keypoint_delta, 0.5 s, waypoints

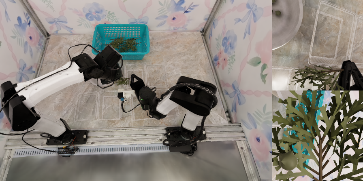R -11 702 447, -36 9 93, -24 -97 0, 7. L -93 650 420, 26 86 43, 90 -38 21, 12. Camera 838, 0 89 46, 100 0 0

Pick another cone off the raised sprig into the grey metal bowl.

R500500500498494500502506500 L441533561486510491506496504
